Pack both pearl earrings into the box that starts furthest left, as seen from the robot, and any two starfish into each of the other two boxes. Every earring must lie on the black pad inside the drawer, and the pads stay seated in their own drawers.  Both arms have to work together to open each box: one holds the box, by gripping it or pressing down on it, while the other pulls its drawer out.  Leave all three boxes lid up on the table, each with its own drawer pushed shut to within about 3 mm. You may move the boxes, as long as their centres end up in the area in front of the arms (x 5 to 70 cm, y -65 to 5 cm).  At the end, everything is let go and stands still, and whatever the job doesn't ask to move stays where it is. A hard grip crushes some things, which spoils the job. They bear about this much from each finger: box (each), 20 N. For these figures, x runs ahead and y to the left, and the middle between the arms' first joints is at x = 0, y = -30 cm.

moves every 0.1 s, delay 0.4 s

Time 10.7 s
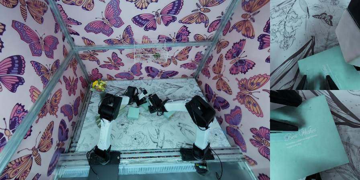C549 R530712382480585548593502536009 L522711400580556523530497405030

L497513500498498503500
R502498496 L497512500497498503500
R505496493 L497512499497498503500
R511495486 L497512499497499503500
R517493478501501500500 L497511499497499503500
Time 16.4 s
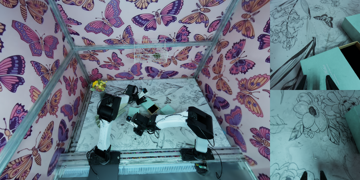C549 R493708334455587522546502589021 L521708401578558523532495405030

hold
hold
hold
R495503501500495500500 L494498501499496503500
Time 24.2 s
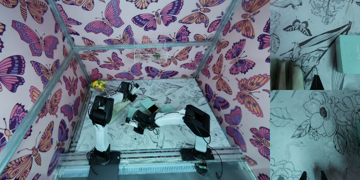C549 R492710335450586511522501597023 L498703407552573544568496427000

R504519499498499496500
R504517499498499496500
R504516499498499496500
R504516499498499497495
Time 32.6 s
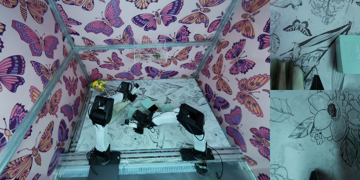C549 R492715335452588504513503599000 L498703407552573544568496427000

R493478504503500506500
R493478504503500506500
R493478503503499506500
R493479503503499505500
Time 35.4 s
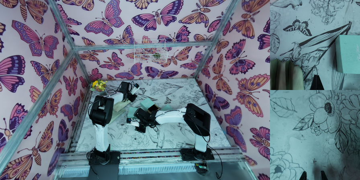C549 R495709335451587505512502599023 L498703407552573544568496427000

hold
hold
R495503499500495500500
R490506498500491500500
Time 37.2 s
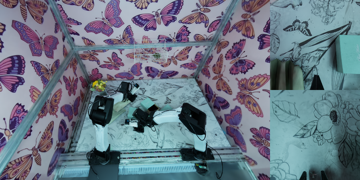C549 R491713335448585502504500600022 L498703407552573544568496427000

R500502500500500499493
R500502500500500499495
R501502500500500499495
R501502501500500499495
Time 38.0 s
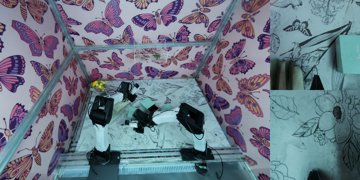C549 R491715335449586500503502600000 L498703407552573544568496427000

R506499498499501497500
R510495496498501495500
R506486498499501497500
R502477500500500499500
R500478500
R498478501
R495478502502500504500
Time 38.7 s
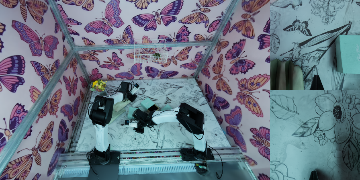C549 R492715335451587499504503600000 L498703407552573544568496427000

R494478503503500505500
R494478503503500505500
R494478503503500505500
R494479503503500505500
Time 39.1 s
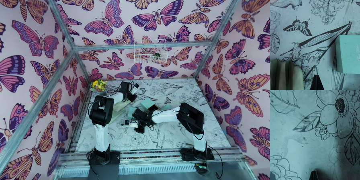C549 R494715334455589498504504600000 L498703407552573544568496427000

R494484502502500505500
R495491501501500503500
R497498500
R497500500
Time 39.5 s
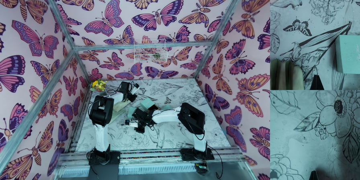C549 R493712335453588499504503600000 L498703407552573544568496427000

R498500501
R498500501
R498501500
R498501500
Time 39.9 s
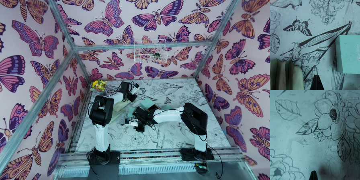C549 R492709335451587500504502600000 L498703407552573544568496427000

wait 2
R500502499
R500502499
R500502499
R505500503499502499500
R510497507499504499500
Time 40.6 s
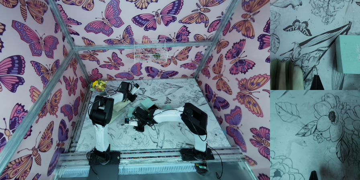C549 R492709335450587501504501600000 L498703407552573544568496427000

R522492519499510499500
R534487530499516498500
R547483540499521498500
R554483543499523498500
R557487544498524497500
R557492543498524496500
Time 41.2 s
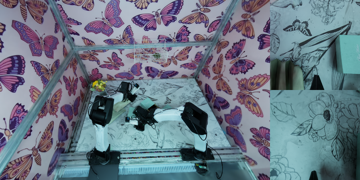C549 R495708341450586504510502599000 L498703407552573544568496427000

R557496541498524496500
R557498540498524496500
R552501540499522498500
R547502540500521499500
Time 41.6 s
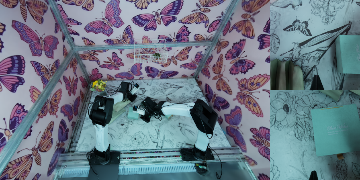C549 R509701358451586516534502594000 L498703407552573544568496427000

R535509526500515499500
R523515513499509498500
R512515502499504498500
R508515496498502497500
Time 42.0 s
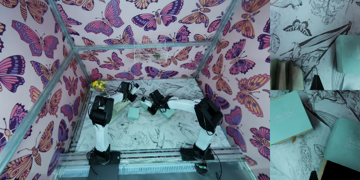C549 R524700373457586527556502583000 L498703407552573544568496427000

R506514496498502497500
R506513496498502497500
R506513496498502497500
R507513496497502497500
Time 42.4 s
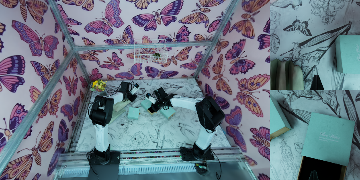C549 R528701378458585531561502579000 L498703407552573544568496427000

R506512496497501497500
R504507497
R502504497
R501501498
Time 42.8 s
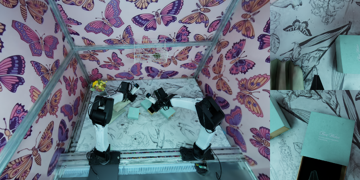C549 R529702378459586531562501579000 L498703407552573544568496427000

hold
hold
hold
R498503501500500500500
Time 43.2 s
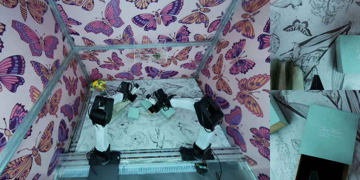C549 R529704377460587530562501578000 L498703407552573544568496427000

R496506504
R495509506502500501500
R494510508503500502500
R495509506503500502500
R498511502501500501500
R498508501
R498504501
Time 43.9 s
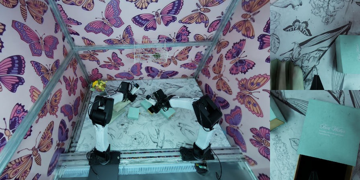C549 R529707378461587529563502578000 L498703407552573544568496427000

R497500503 L508503501500504500500
R497498503 L515506502499508500500
R497499503502500501522 L533514507499516500500
R497499503502500501522 L550524510498523500500
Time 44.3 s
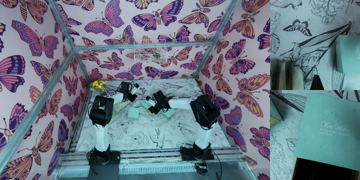C549 R530710377462588529563502578000 L498703407552573544568496426000

R500493499500500500514 L551531505499519500500
R502487495498500499500 L542533498500513499500
R502475490497498498500 L525530487498506500500
R500462488497495499500 L515527487498503500500
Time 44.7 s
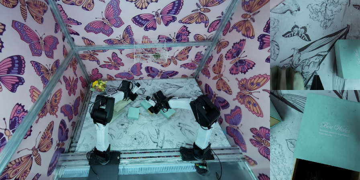C549 R529710378461587530563502578022 L507704412558572539558498418000

R488457477501486501500 L507523489
R478460465504476504500 L502520493497500501500
R472476448504468504500 L501515498
R472491437503464504500 L501514498
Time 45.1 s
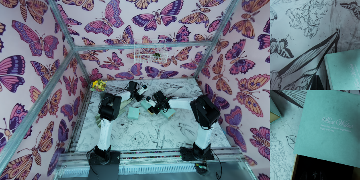C549 R531709376464590526563503578022 L516710409561572534551498414000

R476501433501463502500 L501514498
R475501435502464503500 L501515497497499501500
R473498438503464505500 L500514497497499501500
R473498438503465506500 L499511498
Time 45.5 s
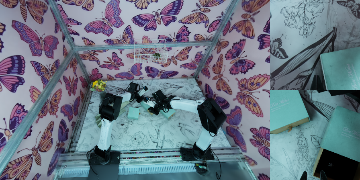C549 R524702360455588516539502592022 L516711408561572534550498413000

R474499438503465506500 L499506499
R475500438502466505500
R476500441502467505500
R477500443501468505500
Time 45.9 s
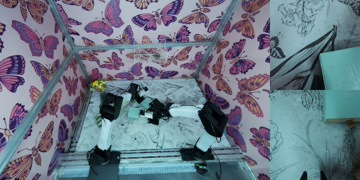C549 R518707340453588500505503600022 L517715407560573532550496414000

R484501457500477503500
R491504468498485501500
R497503482498492500500
R499501490498495500500
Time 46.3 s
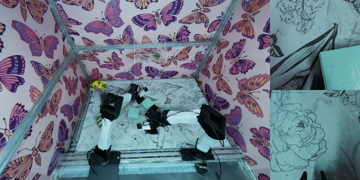C549 R512708323453587488476501597022 L517715407560573532551496414000

R500500493498496501500
R500499493498497501500
R500499494498497501500
R500499494498497500500
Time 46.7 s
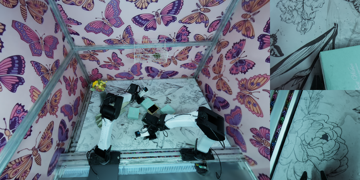C549 R510709317454587483467501594022 L517715407560573532551496414000

R500499494498497500500
R501499495
R501500497
R501500498
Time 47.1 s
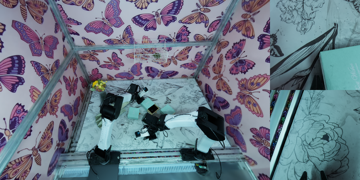C549 R510709316454587482465501594022 L517715407560573532551496414000

hold
hold
hold
hold
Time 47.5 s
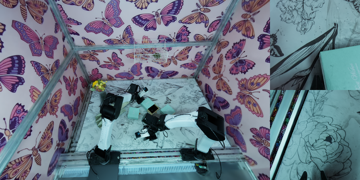C549 R510709315454587480464503593022 L517715407560573532551496414000

R499499501
R498499502
R498498502
R498498502
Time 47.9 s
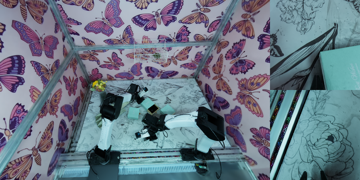C549 R511709315455587479464503593022 L517715407560573532551496414000

R499499501
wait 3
R495502497501496501500
R490505494501492501500
R487509494501491502500
R486512495501492502500
R489511499501495503500
R490510501502497504500
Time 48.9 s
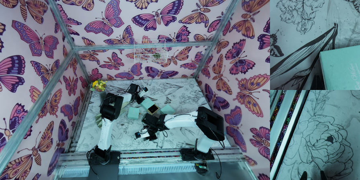C549 R510710314455587479462503592022 L517715407560573532551496414000

R494507501501499503500
R498508499500500501500
R501507498
R502506498
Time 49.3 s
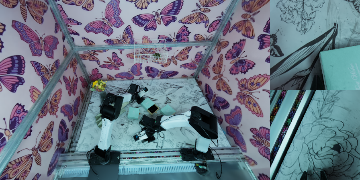C549 R507714313457587476456503590022 L517715407560573532551496414000

R502505498
R502504498
R502504498500500500495
R502504498499500500495
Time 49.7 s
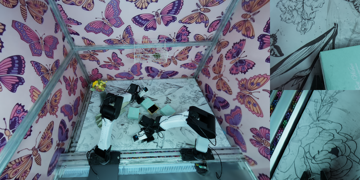C549 R506715314456587477456502590022 L517715407560573532551496414000

R503504498499500500492
R502503498499500500492
R502503498500500499494
R503503499500500499495
R503503500500500499495
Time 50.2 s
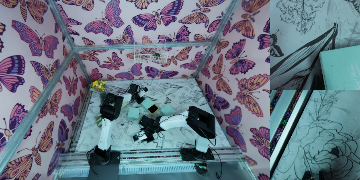C549 R506715313456586476456502590015 L517715407560573532551496414000

R503503500500500498495
R504503500500500498495
R504503500500500498506
R508498498499500496500
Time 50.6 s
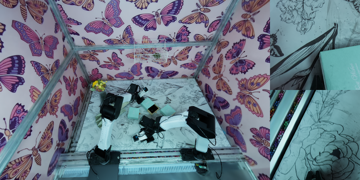C549 R506715313455586476456502590009 L517715407560573532551496414000

R512494496499500494500
R507485499500500496500
R502477501501500499500
R498477502
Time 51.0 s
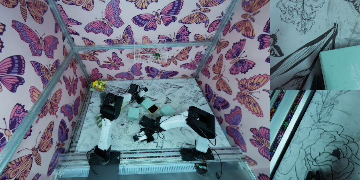C549 R506715313455586476456502590009 L517715407560573532551496414000

R494478503502500503500
R490478504502500505500
R488478505503500506500
R487478506503500506500
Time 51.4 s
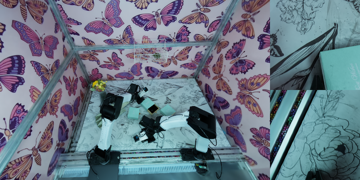C549 R509715312460588474456506590009 L517715407560573532551496414000

R487478506503500507500
R488480505502500506500
R493488503501500504500
R497497501
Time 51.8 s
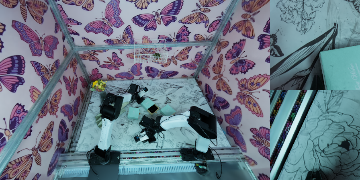C549 R510715312461588474456507590009 L517715407560573532551496414000

R501501499
R501502499
R501502499
R501502499
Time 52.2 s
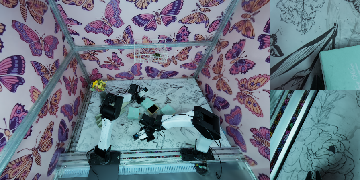C549 R507709313456587477456502590009 L517715407560573532551496414000

R501502499
R501502499
R501502499
R501502499
R501502499
R501502499
R505498504500504499500
R508494509499507498500
R514489526499518498500
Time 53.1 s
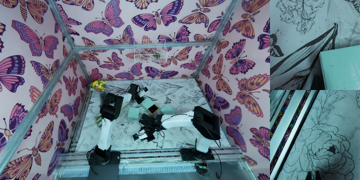C549 R507709313456587476456503590009 L517715407560573532551496414000

R519483541500527499500
R525481555501535499500
R528483560501538498500
R529487561501539498500
R531490561501539498500
R532491561501539498500
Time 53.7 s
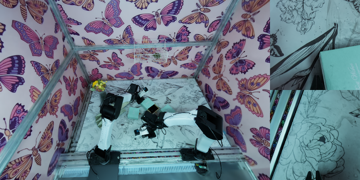C549 R510706323452586484475504597009 L517715407560573532551496414000

R531490562502540498500
R530490564503540499500
R528488566504540500500
R527487569505540501500
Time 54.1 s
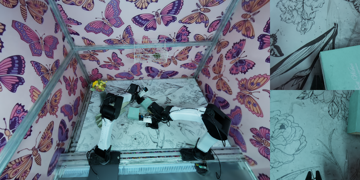C549 R518702341451587502513505599009 L517715407560573532551496414000

R527490570505540500500
R526497570505540501500
R525501568505539501500
R517507550504527500500
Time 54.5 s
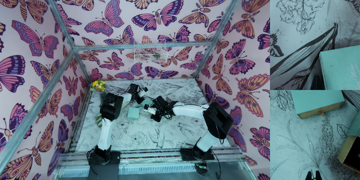C549 R528700361457588522553504585009 L517715407560573532551496414000

R510510534503514499500
R504506520503506499500
R501501515504504499500
R500495514505503500500
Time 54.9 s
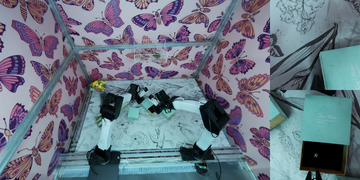C549 R534702376466588534576504565009 L517715407560573532551496414000

R500494514505503500500
R500495513505503500500
R500495513505503500500
R500495512504503500500
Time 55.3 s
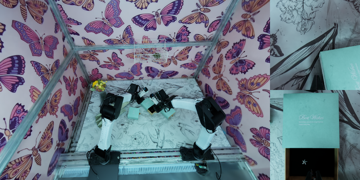C549 R535705378468588534578504563009 L517715407560573532551496414000

R500497509503502500500
R501499505
R502502501
R502502499
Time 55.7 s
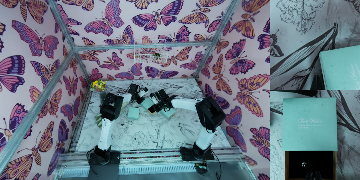C549 R535704380468587537578502562009 L517715407560573532551496414000

R501502499
R501502498
R500502498
R500501498
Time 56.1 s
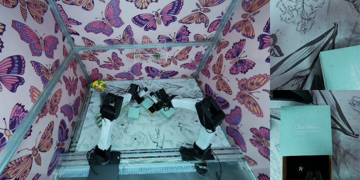C549 R535703382468586539579501561009 L517715407560573532551496414000

R500502498
R500501498
R500501498
R500501498
R499504501
R499507504500500501500
R498511507
R497511509503500502500
R499512505502500501500
R500513500500500500500
R501509498
R501506498
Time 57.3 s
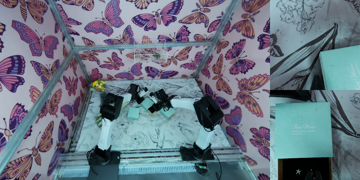C549 R535707383469587539580501561009 L517715407560573532551496414000

R501503498
R501502499
R501502498500499500514
R501502498500499500514
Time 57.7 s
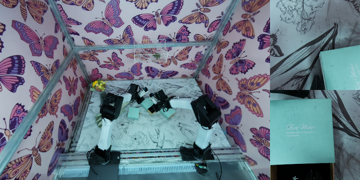C549 R535710383469587539580501561009 L517715407560573532551496414000

R501502499500500500509
hold
hold
hold
